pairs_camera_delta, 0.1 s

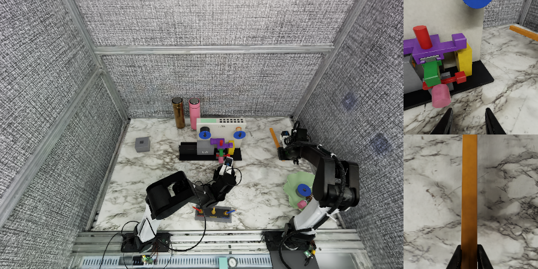R 442 111 968, 2 21 98, 100 -6 -1, 16. L 133 165 899, 33 -51 80, 94 27 -22, 37. Camera 887, -1 -63 -78

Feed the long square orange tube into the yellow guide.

R: position x=-10 y=-10 z=-4 rotation rx=+2.3 ry=-12.6 rz=-12.3 grip=-16 | L: grip=+1
